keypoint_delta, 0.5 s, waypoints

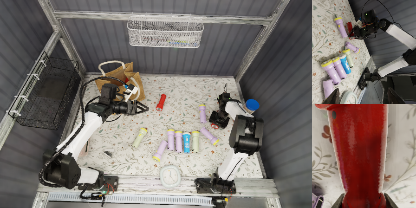R 373 946 432, 1 100 -1, 87 -1 -50, 46. L -55 695 397, 94 33 8, 34 -87 -37, 61. Camera 968, 0 85 53, 100 0 0

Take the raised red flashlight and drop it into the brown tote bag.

R500448498535500479457501525 L500500501501496498498504500
